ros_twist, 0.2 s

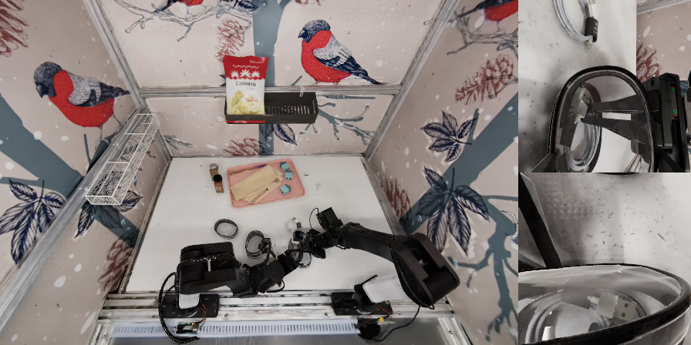R 191 -120 25, 2 61 -79, 100 -8 -3, 6. L 155 -79 59, 61 -72 -34, 4 -39 92, 71. Camera -122 56 887, 65 0 -76, -1 -100 -1

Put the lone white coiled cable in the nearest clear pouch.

right_twist: {linear: {x: 0.000, y: 0.000, z: 0.000}, angular: {x: 0.00, y: 0.00, z: -0.02}}
right_gripper: {position: 0.021}
left_twist: {linear: {x: 0.000, y: 0.000, z: 0.000}, angular: {x: 0.00, y: 0.00, z: 0.00}}
left_gripper: {position: 0.066}
